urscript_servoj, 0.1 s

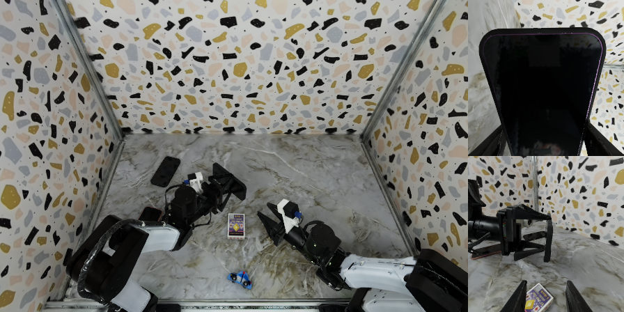R joints 48 73 13 59 2 1, 246 -45 191, 71 70 -1, 70 -71 0, 39. L joints -27 90 28 54 18 -90, 348 67 179, 70 -71 -10, 10 -4 99, 74. Camera -138 62 889, 65 -1 -76, 0 -100 1
servoj([0.8348, 1.2752, 0.2279, 1.0218, 0.0406, 0.0103]) # right
rq_move(147) # right
servoj([-0.4708, 1.5685, 0.4911, 0.9499, 0.3174, -1.5748]) # left
rq_move(53) # left

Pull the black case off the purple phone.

rq_move(145) # right
servoj([-0.4749, 1.5285, 0.4954, 0.9976, 0.3023, -1.5770]) # left
rq_move(81) # left
